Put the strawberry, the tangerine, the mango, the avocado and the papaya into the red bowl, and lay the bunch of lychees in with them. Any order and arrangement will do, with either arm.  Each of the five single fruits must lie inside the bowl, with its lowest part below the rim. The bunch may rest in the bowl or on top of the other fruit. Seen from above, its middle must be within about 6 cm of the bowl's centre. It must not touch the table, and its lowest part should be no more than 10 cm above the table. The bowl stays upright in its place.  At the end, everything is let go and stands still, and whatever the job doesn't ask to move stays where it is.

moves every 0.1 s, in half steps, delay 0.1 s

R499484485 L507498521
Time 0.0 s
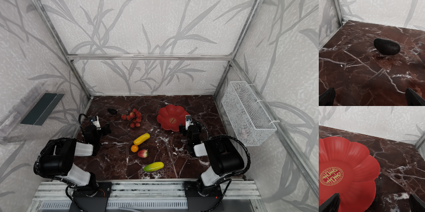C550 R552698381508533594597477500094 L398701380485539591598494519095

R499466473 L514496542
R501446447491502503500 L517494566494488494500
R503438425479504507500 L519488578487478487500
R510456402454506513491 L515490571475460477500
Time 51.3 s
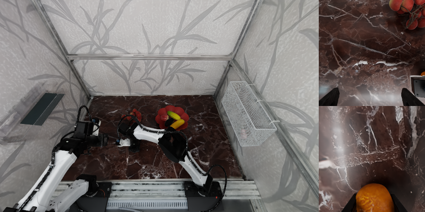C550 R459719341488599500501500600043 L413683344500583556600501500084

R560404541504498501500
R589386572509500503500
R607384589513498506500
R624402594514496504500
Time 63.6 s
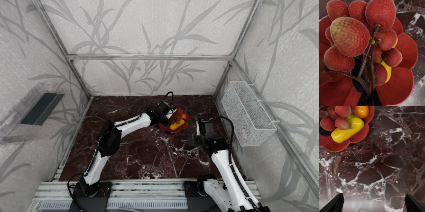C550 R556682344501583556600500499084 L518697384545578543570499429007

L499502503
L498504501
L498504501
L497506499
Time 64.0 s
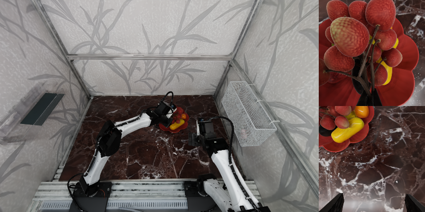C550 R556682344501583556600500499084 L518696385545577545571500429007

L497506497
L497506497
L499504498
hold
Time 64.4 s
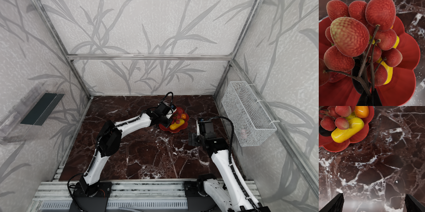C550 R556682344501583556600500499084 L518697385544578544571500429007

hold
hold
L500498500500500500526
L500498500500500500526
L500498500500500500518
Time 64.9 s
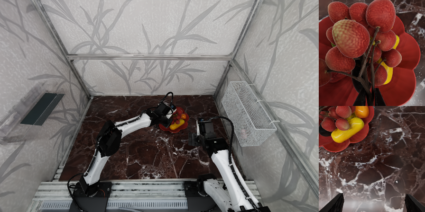C550 R556682344501583556600500499084 L518697385544578544571500429022

hold
hold
hold
L494474494
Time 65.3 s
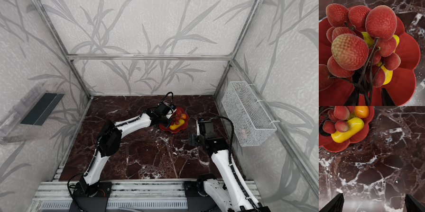C550 R556682344501583556600500499084 L518697385544578544571500429031

L487450487
L467436475
L448418464502496499500
L414408450503488497540
L388414442503478497540
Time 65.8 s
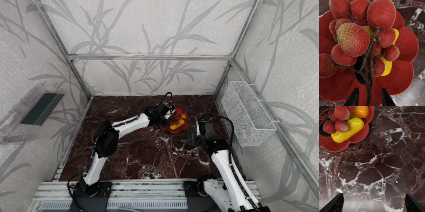C550 R556682344501583556600500499084 L513694381542580543571500430041

L362432440501470497534
L348450449499464498515
L340462454499460498507
L340470454499458498500
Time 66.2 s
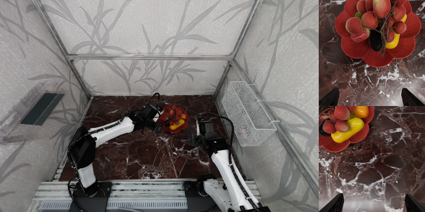C550 R556682344501583556600500499084 L493686370536580548580500440084

L338476450500458500500
L338482448498460501500
L335490445498460501500
L332496444497460503500
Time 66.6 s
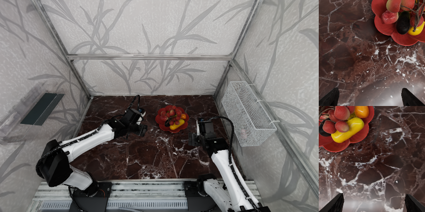C550 R556682344501583556600500499084 L468682362527580554590499457084

L333502439495460504500
L335504439493462504500
L338510437491464505500
L344514436489466506500
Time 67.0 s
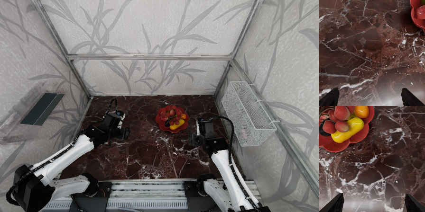C550 R556682344501583556600500499084 L441680355514579560598498479084

L368518438487474506500
L390522441485482507500
L424522449487492504500
L445522455486496502500
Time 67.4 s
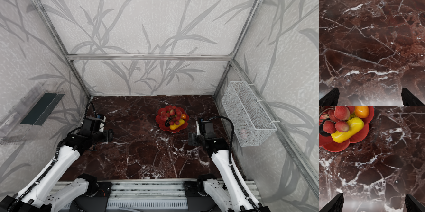C550 R556682344501583556600500499084 L419679349501580561600499500084

L476520466488504502500
L494518475490508501500
L504518480492508501500
L503514482494506500500
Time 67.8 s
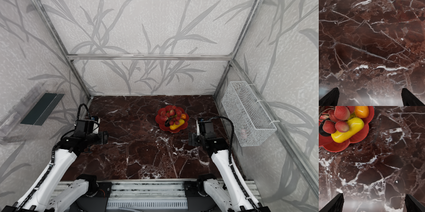C550 R556682344501583556600500499084 L413680346498581559600501502084

L501514485494506500500
L501512485494504500500
L500510487
L501506491
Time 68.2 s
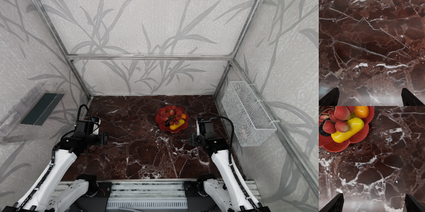C550 R556682344501583556600500499084 L413681345499582557600501500084

L501502496
hold
hold
hold
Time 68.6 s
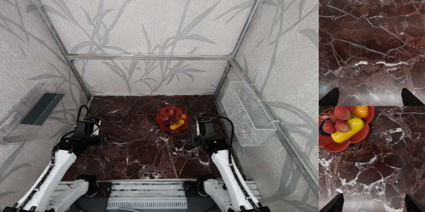C550 R556682344501583556600500499084 L413682344499583556600501500084

hold
hold
hold
hold
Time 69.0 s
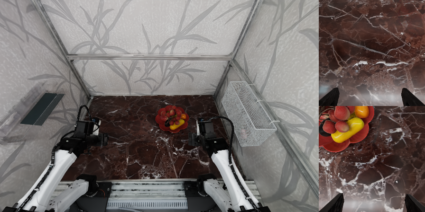C550 R556682344501583556600500499084 L413682344499583556600501500084

hold
hold
hold
hold
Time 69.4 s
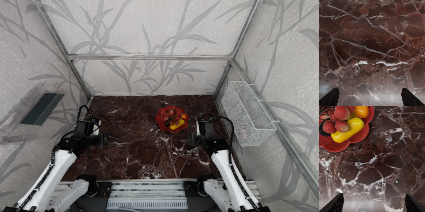C550 R556682344501583556600500499084 L413682344499583556600501500084

hold
hold
hold
hold
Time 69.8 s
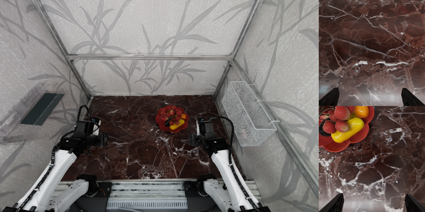C550 R556682344501583556600500499084 L413682344499583556600501500084

done
